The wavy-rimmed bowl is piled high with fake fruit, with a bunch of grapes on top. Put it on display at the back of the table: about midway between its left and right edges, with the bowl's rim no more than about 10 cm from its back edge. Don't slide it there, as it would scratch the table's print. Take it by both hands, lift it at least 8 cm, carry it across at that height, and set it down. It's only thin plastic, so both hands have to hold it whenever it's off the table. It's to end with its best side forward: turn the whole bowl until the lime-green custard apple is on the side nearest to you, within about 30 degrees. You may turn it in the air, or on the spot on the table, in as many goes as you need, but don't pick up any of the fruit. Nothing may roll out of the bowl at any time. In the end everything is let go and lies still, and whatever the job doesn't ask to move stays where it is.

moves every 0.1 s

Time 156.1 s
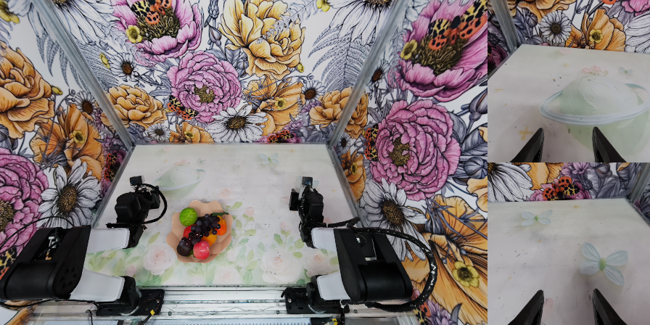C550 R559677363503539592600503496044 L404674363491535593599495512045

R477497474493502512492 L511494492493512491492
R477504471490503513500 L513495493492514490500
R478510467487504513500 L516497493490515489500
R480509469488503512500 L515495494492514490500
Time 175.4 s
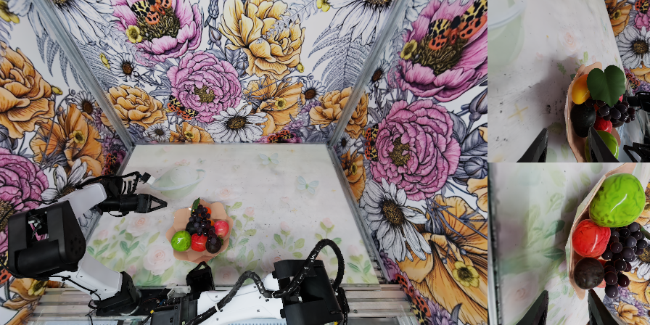C550 R470676288485569571482427566039 L424671341581554523558427464041

R498495501
R499497500
hold
hold
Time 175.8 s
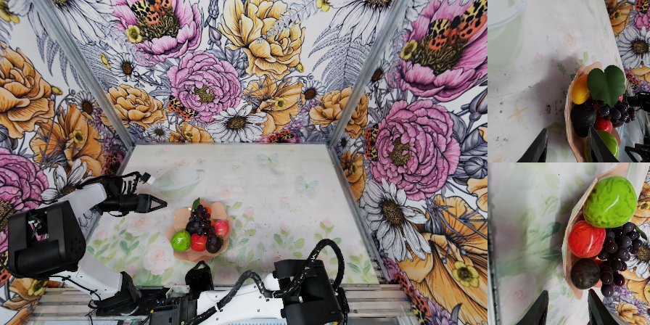C550 R469675288484568572484426566039 L424671341581554523558427464041

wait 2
R500506503499501500500 L507506498
R498512506499502500500 L513512497
R497516510 L519517495
R496520513 L522515497501501501500
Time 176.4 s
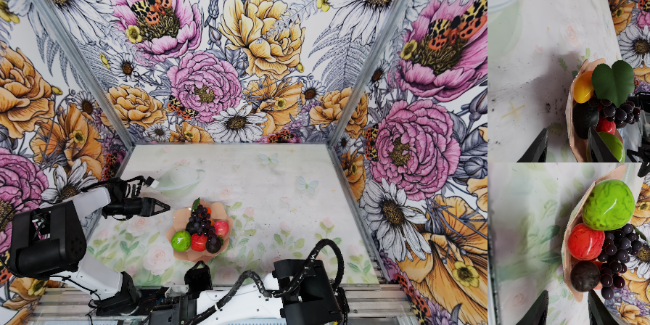C550 R468675289483567572486426566039 L428676339582554521558425467041

R497524516 L520511501503501501500
R498526516500500496500 L516507503505500501500
R500526514500499495500 L514506504505499501500
R500525511499499495500 L512505503505499501500
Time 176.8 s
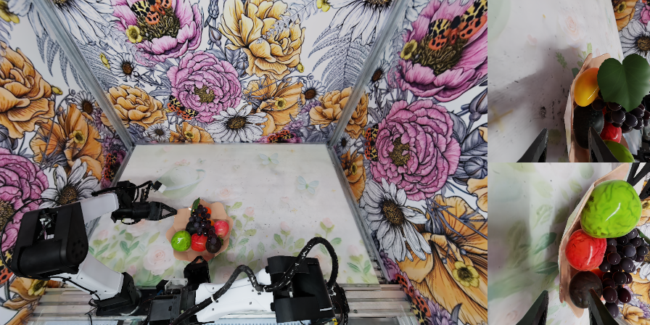C550 R466679293483567572488426566039 L433680338582554520557425467041

R502521509499499496500 L510502504505499501500
R502519507499499496500 L508501505505499501500
R504519506499499496500 L508500504504500502500
R504519505499499495500 L508500503504500502500
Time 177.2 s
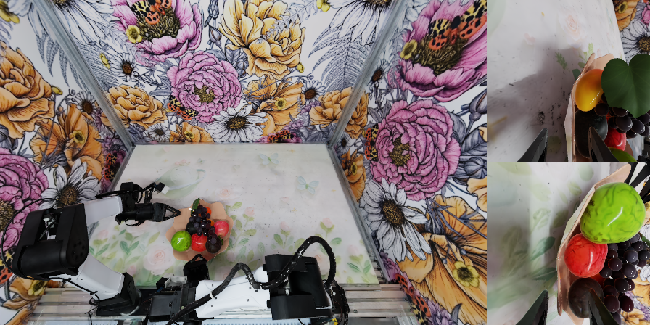C550 R465680295483567572488426566039 L435682338582554521558425467041

R505519505499499495500 L507500502504500502500
R506518504499499495500 L506501502504500501500
R506516503499499495500 L506500502504500501500
R507516503499499495500 L505499503504500501500
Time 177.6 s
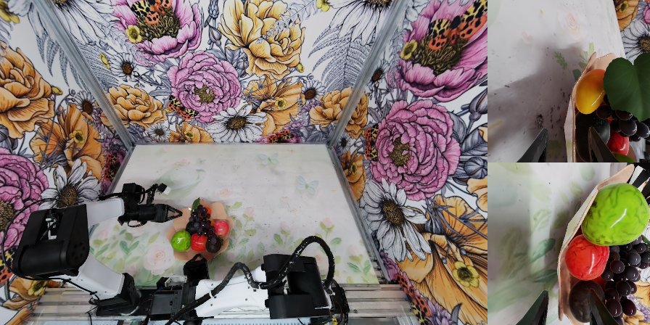C550 R464681295482567572487425566039 L437684338582554521558425467041

R506515503499500495500 L504498502503500501500
R507515503499500496500 L503497502503500501500
R506513502499500496500 L502497502503500502500
R504509501498499497500 L503497501503501502500
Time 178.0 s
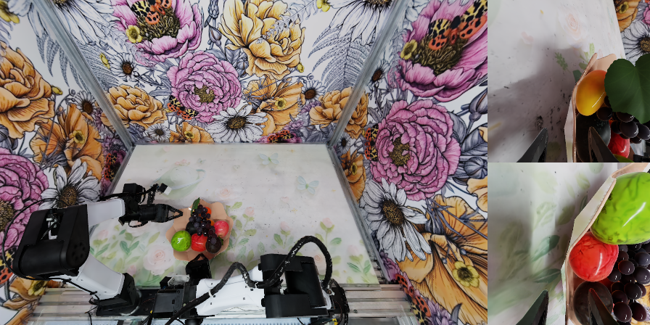C550 R466684296485567573485426565039 L437684338582554522558425467041

R500504499 L503497501503501502500
R499502499 L502497501503500501500
L500498501
hold
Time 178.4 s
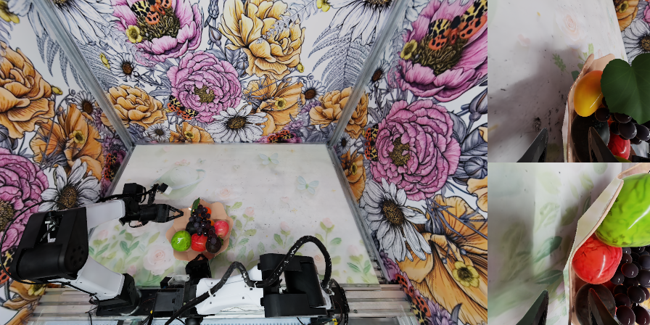C550 R466684296485568572484427566039 L438683338581554523559427465041

hold
hold
hold
hold
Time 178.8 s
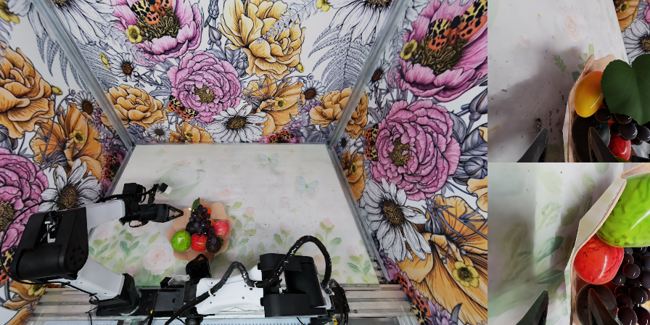C550 R466685296485569571484427567039 L438683338581554523559427465041

R501499500501501500460 L500500500500500500460
R500499500501500500460 L500500500500501500460
R500499500501500500483 L500500500500500500482
R501501498
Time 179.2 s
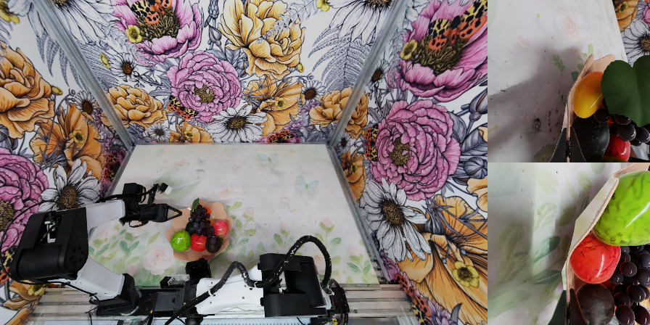C550 R466684297485567572484426565002 L438683338581554523558427465003

R501501498
R501501498
R501499498 L500498501
R501496499 L499495501
R501488499 L499488501
R501481499 L499480501
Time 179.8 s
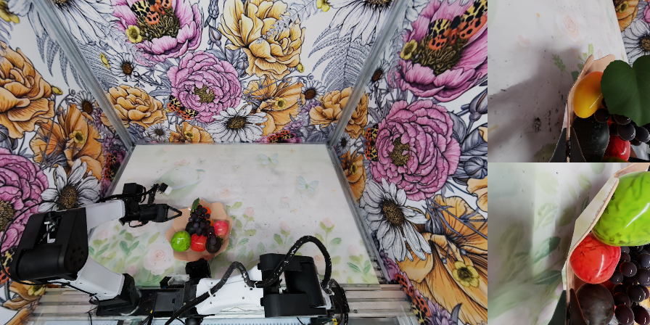C550 R465684296484567572485426566002 L438683338581554523559427465003

R501469499 L500468501
R501458500 L500458502
R502451501 L501451503
R503448501 L501449503
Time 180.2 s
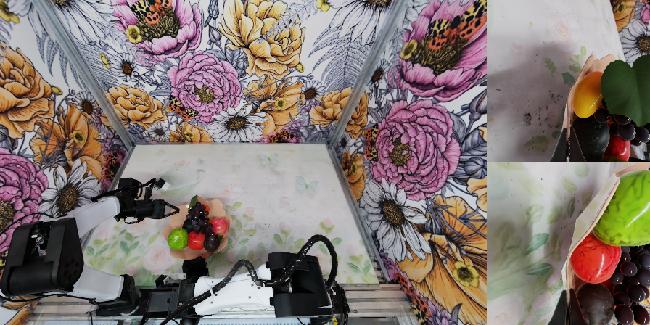C550 R465675296485568572486426566002 L437673337580556522560428465003

R504449501 L501450503
R503450500 L501451503
R503455500 L502455502
R504459499 L502460502
